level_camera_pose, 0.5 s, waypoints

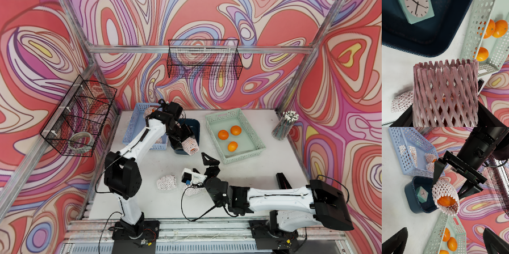R 35 669 347, -39 18 90, 39 -86 34, 91. L -14 698 477, 49 87 12, 78 -49 39, 68. Camera 885, 0 77 63, 100 0 0
R509667337461518590539414534091 L496674369549587512578451539068

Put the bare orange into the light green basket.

R504668347461522590532412535091 L496673368549586512578450538057
